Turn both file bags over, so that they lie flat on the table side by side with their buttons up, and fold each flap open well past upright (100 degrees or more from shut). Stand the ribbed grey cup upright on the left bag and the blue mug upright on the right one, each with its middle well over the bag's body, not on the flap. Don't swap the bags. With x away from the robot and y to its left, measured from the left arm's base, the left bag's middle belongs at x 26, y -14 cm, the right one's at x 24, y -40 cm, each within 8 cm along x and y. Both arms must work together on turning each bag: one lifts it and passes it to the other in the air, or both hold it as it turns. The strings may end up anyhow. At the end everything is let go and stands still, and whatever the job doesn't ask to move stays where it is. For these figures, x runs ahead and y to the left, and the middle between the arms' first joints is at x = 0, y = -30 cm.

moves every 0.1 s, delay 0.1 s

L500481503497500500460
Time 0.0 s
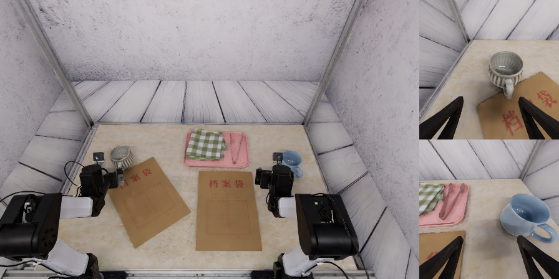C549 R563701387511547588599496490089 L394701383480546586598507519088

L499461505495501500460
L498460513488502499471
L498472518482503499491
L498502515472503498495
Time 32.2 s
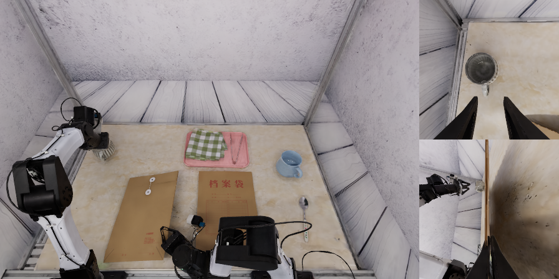C549 R459705325433524570532595499000 L383690407485585550599510513040

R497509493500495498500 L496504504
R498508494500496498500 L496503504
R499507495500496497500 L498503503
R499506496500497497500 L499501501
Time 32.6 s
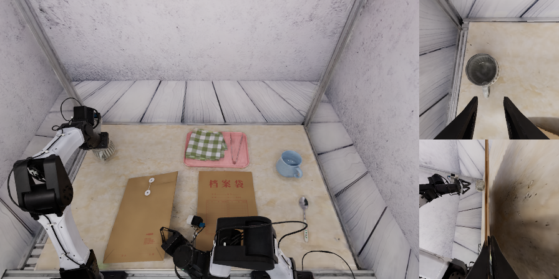C549 R459706325432523569531595499000 L382691408484586549599510513040

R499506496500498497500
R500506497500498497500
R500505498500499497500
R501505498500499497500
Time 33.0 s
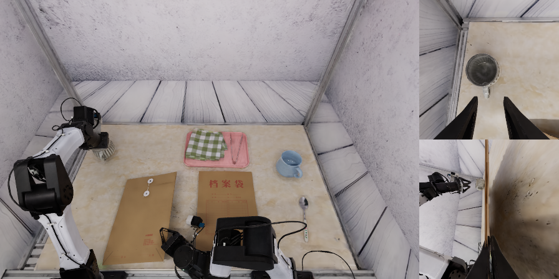C549 R458706324431523568531595500000 L382691408484586549599510513040

R501505498500499497500
R501505499500499497500
R501505499
R501505499
R501505499
R501504500
R501504500
R501504500
R501504500
R501503500
R501503500
R501502500
R501502500500500498540 L500502506500499496500
R501503500500500498540 L501505512500498493500
R502501501493503502525 L501508517500497489500
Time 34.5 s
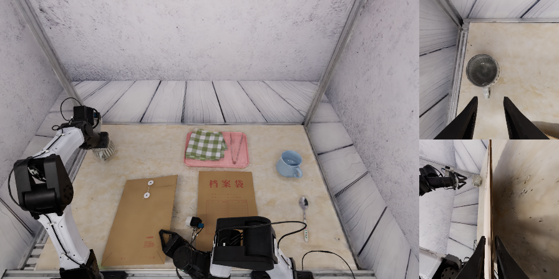C549 R460712322431532565542591501039 L381690411485585551599509514040

R501495504487507508500 L503512515498497487500
R502496504481509509500 L506515513497497485500
R502494505477511510500 L507514512497497485500
R503494504477511510500 L508516511497498487500
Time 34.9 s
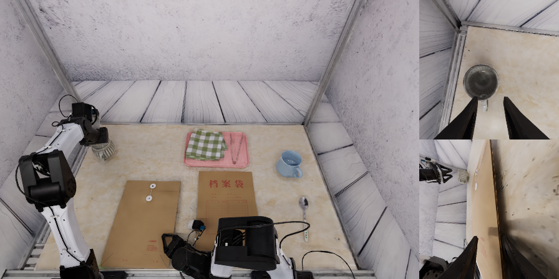C549 R462717321434544561547587489039 L380693417492586551598498518040

R507498504478511509500 L508518509497499489500
R514497501484509508500 L507521507497499492500
R520496498489508506500 L507522506497500494500
R524487496493507505500 L505521507498500496500
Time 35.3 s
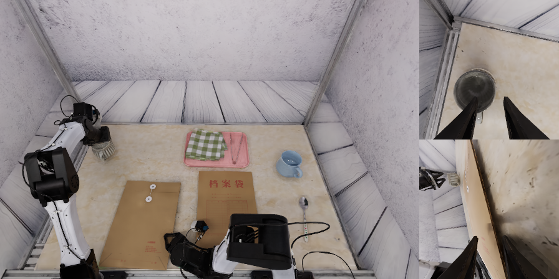C549 R465717320435551557544586472039 L381699420497587550598492519040

R523480497496507505500 L504519509499500497500
R516479499498506506500 L504513509
R506472503499506508500 L504509508
R498466506500507510500 L505506507
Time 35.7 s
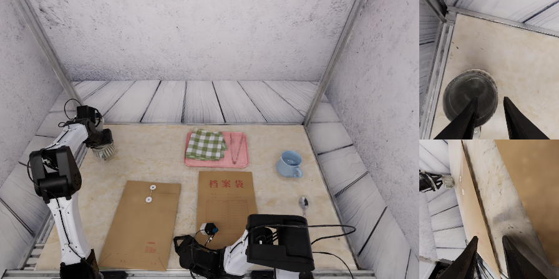C549 R474717317439557555549582470039 L381704422498588548598491520040

R495462507500507512500 L505505506
R493462507500507513500 L505506505
R492465507500507512500 L505507504
R491465507500507512500 L506507504
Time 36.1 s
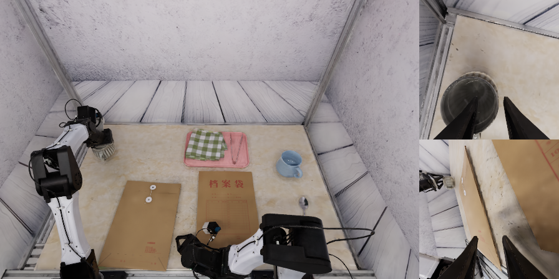C549 R476714317440558555550581469039 L380704423498587549598491520040

R489464507501507513500 L506506504
R488462508501507514500 L506506504
R487462508501507515500 L506505504
R487465509501507515500 L506505504
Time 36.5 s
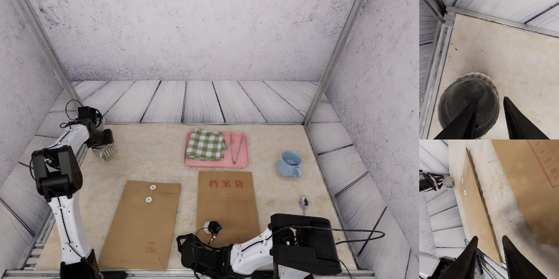C549 R476712317441559554552580469039 L380705423498587549598491520040

R486467509501507515500 L506504503
R486469509501507515500 L506504502
R486468509501507515500 L506503502
R485467509501507516500 L506503502
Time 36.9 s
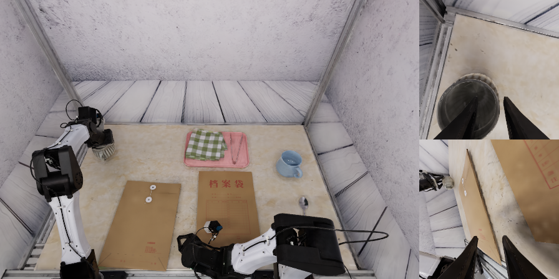C549 R477712316441560554552579469039 L380706424498587549598491520040

R485467509501507516500 L505503501
R486470509502506515500 L503503500
R491479507502505511500 L502502500
R495488505501504507500
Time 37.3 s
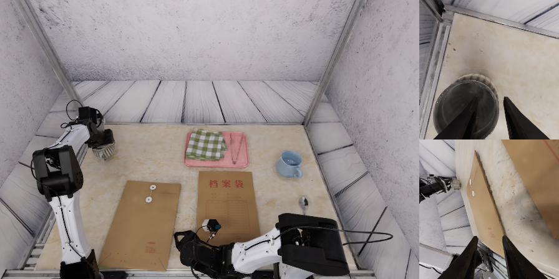C549 R474705318437553557542585467039 L381706424499587549597490520040

R497494503501502504500
R498496501
hold
hold
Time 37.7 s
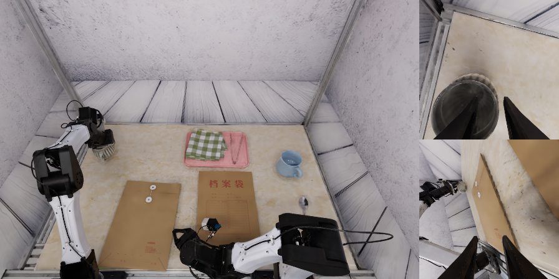C549 R473703319437550559537587467039 L381706424499587549597489520040

R501502499
R501502499
R501502499
R501502499
R501502499
R501502499
R501502499
R501502499
R501502499
R501502499
R501502499
hold
R512502506500498499500 L500500499500500500461
R524503514501496499500 L500500499500500500461
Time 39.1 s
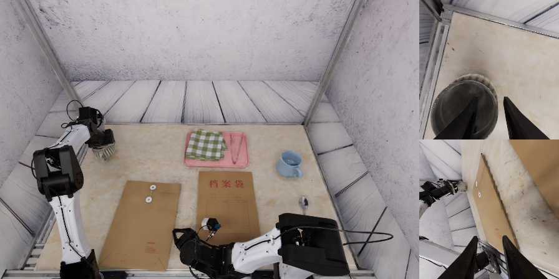C549 R473703319436550558538586468039 L381706424500587549597489520017

R531503518501495499500 L503487493500501500483
R529501519502494500500 L504475485499502501493
R518499512502492501500 L506470482499502501493
R515499510502492501500 L512465471499504501493
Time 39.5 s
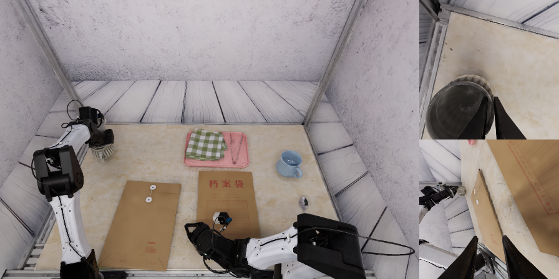C549 R485705326436551558540586469039 L382706423501588547597488519008

R515499509502492501500 L517460464502506501493
R517498510502492501500 L521455462504508502493
R518498510502492501500 L522456464507509502493
R517499510502492501500 L522460468509510502493
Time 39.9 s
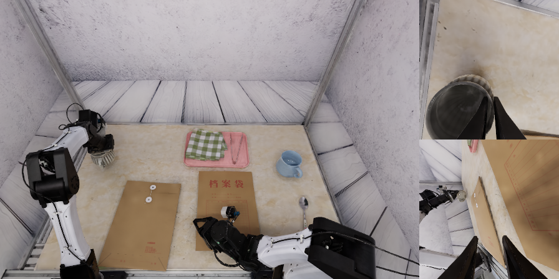C549 R491705330434550556541587472039 L388702410504591541598489516008

R517500509501491501500 L522467468509510502493
R517501509501491500500 L522471469509510502493
R517500508502490501500 L522472471510511501493
R517501507502490500500 L522472471511511501493
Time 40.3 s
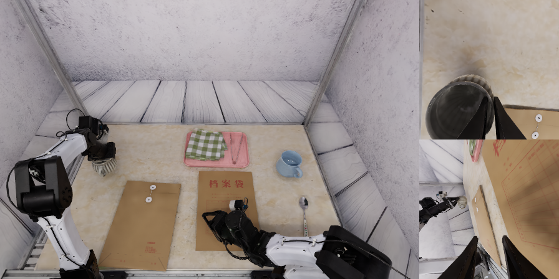C549 R499704336432548555541587474039 L396700396508592539599488508008

R518504505501490499500 L522472471511511501493
R517502506501489500500 L522474471511510501493
R517503505500489500500 L523476471511510501493
R518505504500489499500 L523478470510510501493
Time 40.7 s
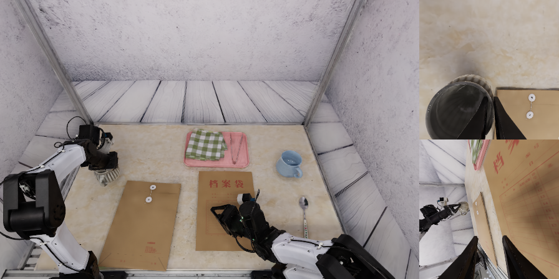C549 R507704342430547554542588477039 L403698383512591540599488499008

R517505502500488499500 L523480469510511501493
R516505503500488500500 L523480469509511501493
R516504504500488500500 L523482468509510500493
R515500507501488501500 L523483467508510500493
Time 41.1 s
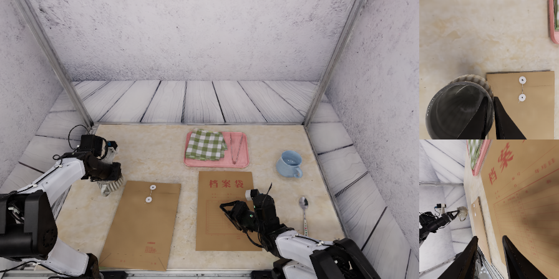C549 R514706344429548551544587479039 L410697373515590541599488491008

R514496509503488502500 L523486465507510500493
R514495510503489502500 L522488464506510500493
R515497508502489502500 L522489463506510500493
R516497508502489502500 L522491461505509500493
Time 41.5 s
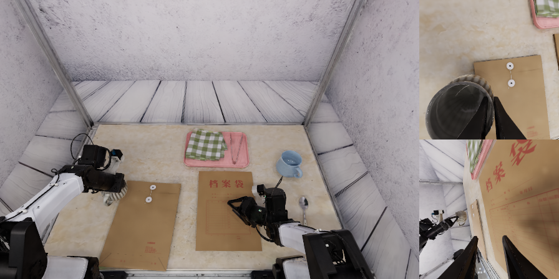C549 R522707349426548548545587483039 L418695359519589542597488480008

R517498509501489502500 L522491461505509499493
R517499508501489502500 L521493461504508499493
R517500507501489502500 L519494461503507500493
R518500506501490503500 L519497461503506500493
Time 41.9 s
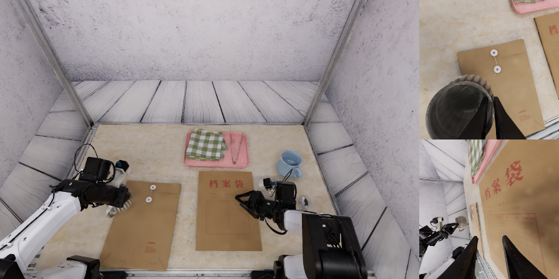C549 R529706355424547545547587487039 L427693346525588541594488468008

R519500506500490503500 L518499461503505500493
R517500505500490503500 L514501466503503500493
R519500507500490504500 L512506468502502501493
R521500507500490504500 L512510471503501501493
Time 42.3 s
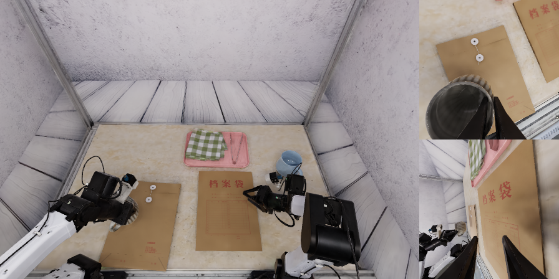C549 R537707360422548541549587492039 L434694334529588538590488459008

R516500503499492505500 L507510478503500501493
R514499502499492505500 L504513485503498500493
R512500500499493506500 L501513493504497499493
R513500502498493506500 L502514496505497500493
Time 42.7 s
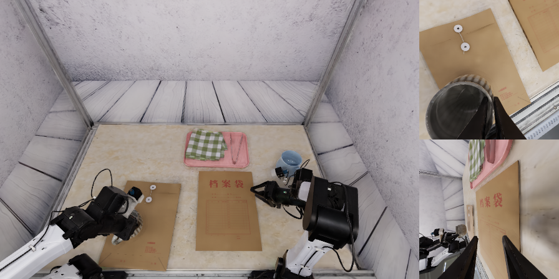C549 R544708365420548537551586497039 L437700325529589534589488456008

R510499500498495506500 L503508500506498498493
R505501497498496506500 L503502506507497497493
R502503496497497507500 L502499510508497497493
R501506496497498507500 L502499510508497498493
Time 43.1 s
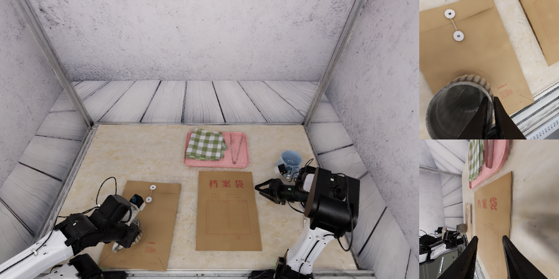C549 R548709366419548534551586501039 L438704322529590533589488456008

R502505499497499507500 L502499509507498498493
R502504500498500507500 L502499509507498498493
R503503501498500507500 L501500509507498498493
R503503501498500507500 L501501508506499498493
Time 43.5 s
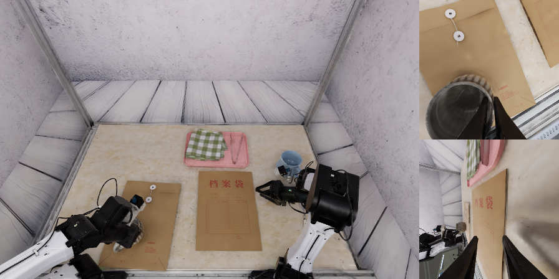C549 R549712367419548533551586502039 L438704322529590534589488456008

R501501500497500507500 L501501508506499498493
R499499499497501507500 L500500507506499498493
R498497498497501507500 L501500507505499498493
R498497498497501507500 L500500507505499499493
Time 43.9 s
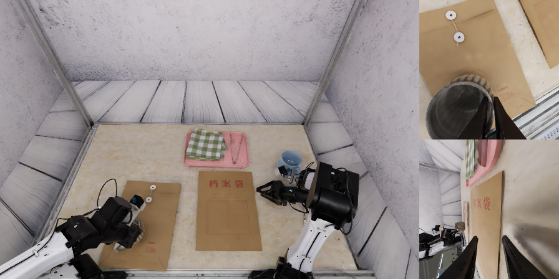C549 R550713367418548532551586503039 L438705322529589535589488456008

R498497498497501507500 L500500507505499499493
R498497498496501507500 L500500506505499499493
R498497498497501506500 L500500505503499500493
R499497499498501504500 L499500503
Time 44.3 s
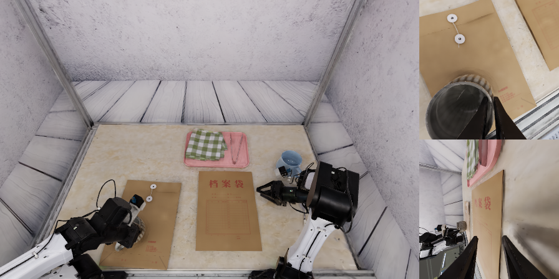C549 R550713367417545532548588501039 L439705324531587538589488456008

R499498499499501503500 L499499503
L499499502
hold
hold
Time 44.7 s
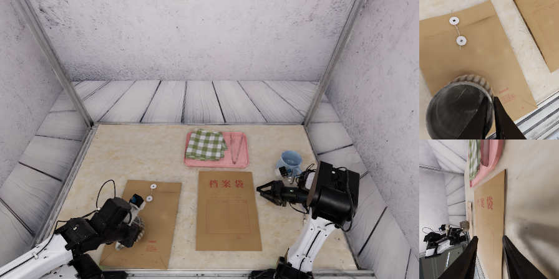C549 R549712367416543532546589500039 L439705324530587540589489456008

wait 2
R500503497
R500505495499502500500
R500507493
R500508492499503500500
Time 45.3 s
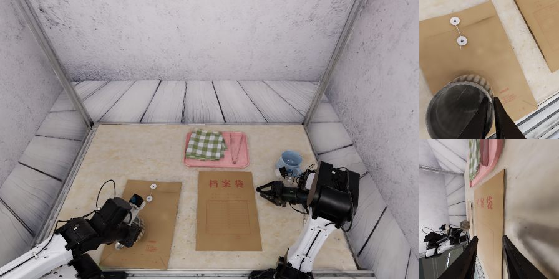C549 R549713366416543532545589499039 L439705324530587540589489456008

R498507496
R497507499
R496505501
R496505502
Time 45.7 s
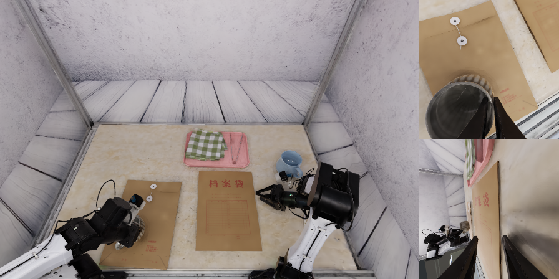C549 R549715364416543534545589496039 L439705324530587540589489456008

R494506502
R493506501
R492507501
R492508500
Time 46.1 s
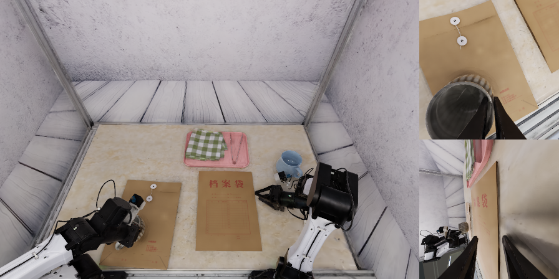C549 R548716365417543535545589497039 L439705324530587540589489456008

R492508500
R492508500
R492510500
R500500500500500500500
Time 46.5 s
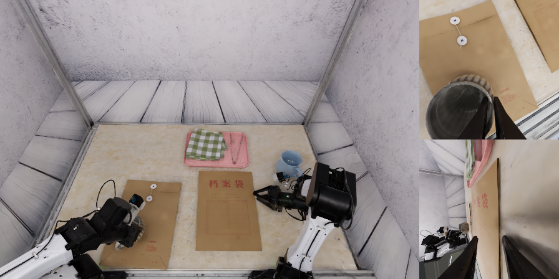C549 R546717365416541535543590498039 L438705324530587540589489456008

R500500500500500500500
hold
hold
R493501501
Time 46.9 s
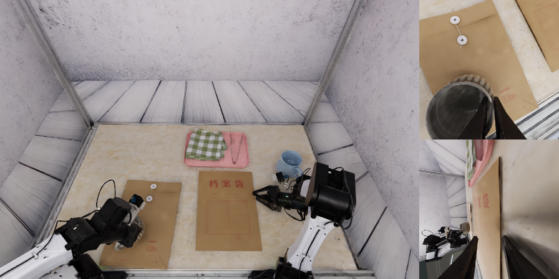C549 R546717365416541535543590497039 L438705324529587539589490457008

R487501501
R488501501
R487501501
R489501502501501496500
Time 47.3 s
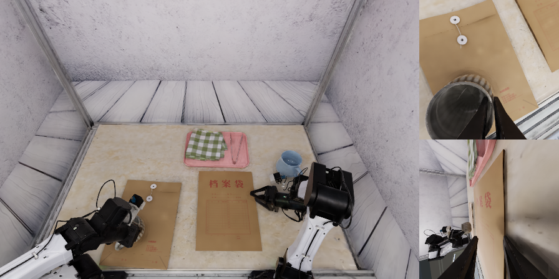C549 R542717365414538534540592497039 L438705324529587539589490457008

R489501502501501496500
R491501503501501495500
R493501504502501495500
R493501504502501495500
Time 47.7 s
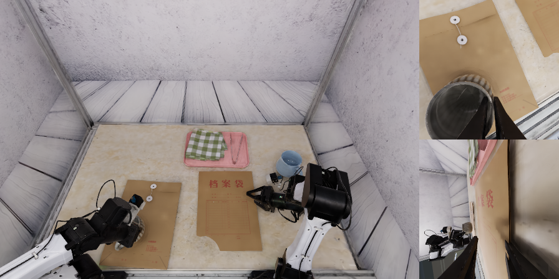C549 R539717365414538534539592496039 L438705324529587539589490457008

R492501503502501495500
R494501503502501495500
R497501503502501495500
R500501503502502495500
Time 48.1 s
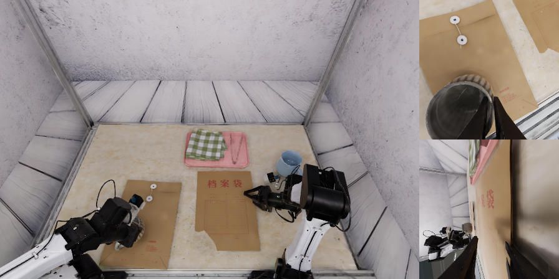C549 R537717365414538534539592496039 L438705324530587539589489456008

R500501502502501495500
R500501502502501495500
R500501502502501495500
R501501502502501495500
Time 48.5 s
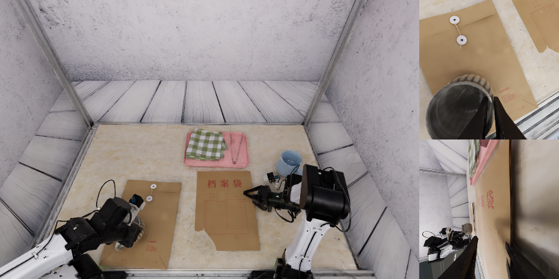C549 R536717365415539534541591497039 L438705324530587539589489456008

R501501501501501497500
R502501501
R502501501
hold
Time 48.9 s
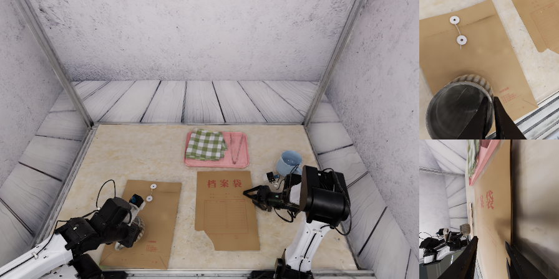C549 R536717365416541535542591497039 L438705324530587539589489456008

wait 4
R501501501500500499461 L500499500501500499540
R501501501500500499461 L500499500501500499540
R499498500501499501483 L500501499500500500540
R502506500498501497495 L497506496498500502534
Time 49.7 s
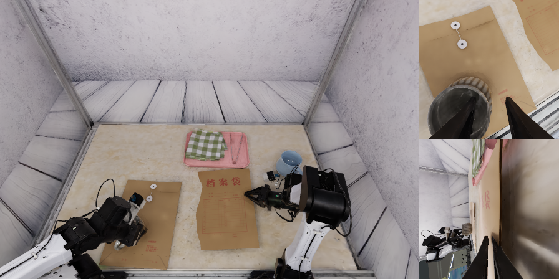C549 R536714365414536535538592500004 L439703325531585542589489456053

R503509500498501495500 L496507495497500502527
R503510500498501495500 L496506496497499502511
R503510500498501495496 L496506496498500502500
R503510500498501495496 L497506495498500502500
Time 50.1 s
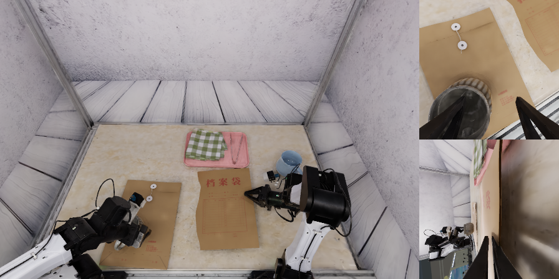C549 R536714365413536535538592500004 L439703325531586541589489456079

R503510500498501495496 L496506496
R503510500498501495496 L493496492
R503510500498501495496 L490486488
R504490500498501495496 L490473487
R505469500498501494496 L492460490
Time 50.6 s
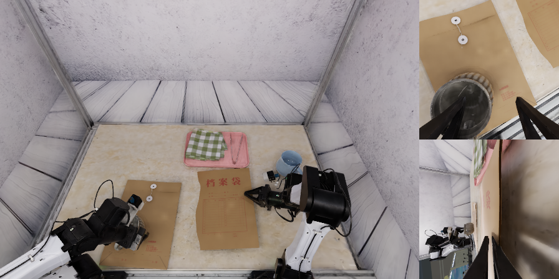C549 R536714365413536535538593499004 L437700322530586540589489456079

R505451500498501494497 L507459493503498500500
R505444499498502494500 L519464494505496501500
R502448498499502494500 L527473495507494501500
R497451496499502495500 L525477503508489500500
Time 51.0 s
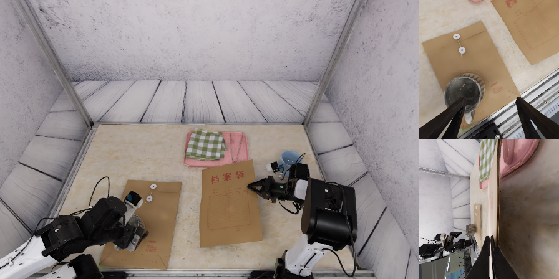C549 R538700367418543538546589500000 L443689319534584542586490450079

R492452494498502497500 L523478508510485499500
R488449496499502497500 L524475510512485497500
R487446498500503496500 L527473510513486496500
R487445499501504495500 L528472511514487494500
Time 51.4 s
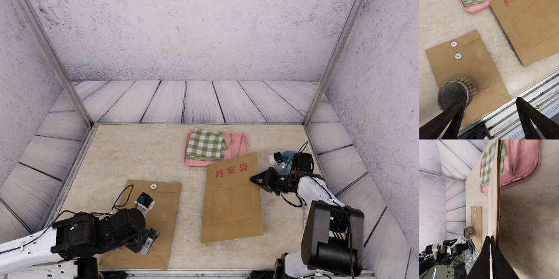C549 R538687367426552542558581501000 L452684318529582549588497453079

R489459498500503498500 L519477511511488494500
R490461498500504497500 L521477510511489494500
R489460498500505496500 L525474509512490494500
R487451499503505494500 L531472507513491495500
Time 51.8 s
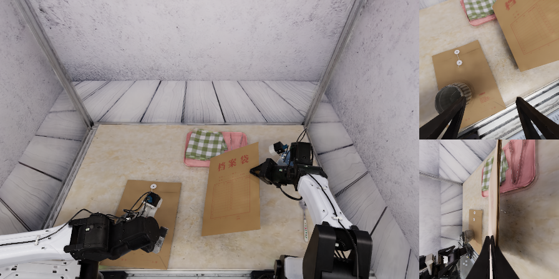C549 R536676368436561547568573499000 L460679319526577559591500459079

R486443500506505492500 L534471507514491495500
R487444501506506490500 L535469507515490494500
R489456500504506492500 L529472507514491495500
R490461499503507491500 L529473507514491495500
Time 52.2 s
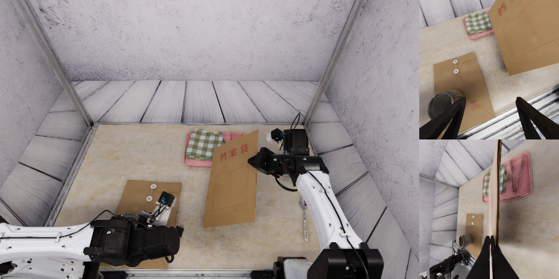C549 R533661369447565555578563501000 L471674319525570567593502463079

R491463499503508489500 L529472507515491496500
R490465499504507491500 L527474506513492497500
R491466502505507491500 L528474505514492497500
R492472503504508489500 L528473505515492498500
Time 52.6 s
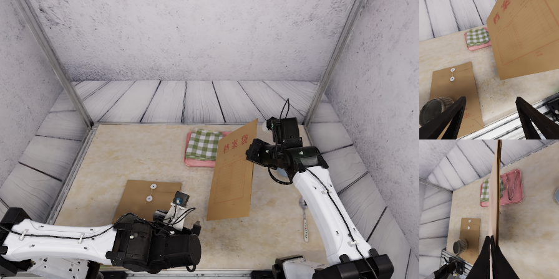C549 R531650369463569562588548499000 L483667319524561576595503468079

R492476503503507491500 L525475504514493498500
R491475504505507490500 L527475504514493499500
R493477504505509489500 L527474504515492499500
R491479504505507491500 L524476504514493499500
